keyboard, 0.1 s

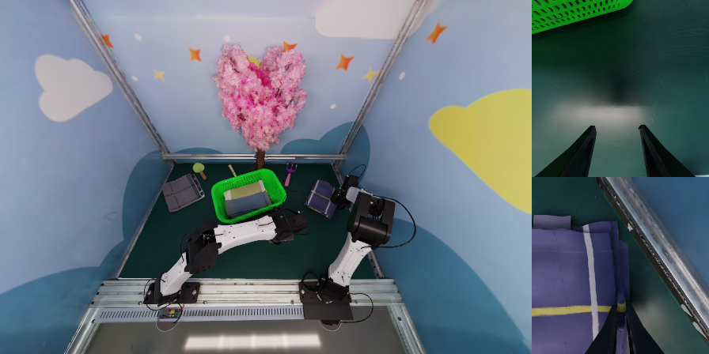R 424 782 478, 17 91 37, 84 6 -54, 9. L 73 737 272, 4 96 29, 99 -8 11, 60. Camera 805, 1 76 65, 100 -1 0

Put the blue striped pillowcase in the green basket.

R> a13 r1 s15 q3 x9
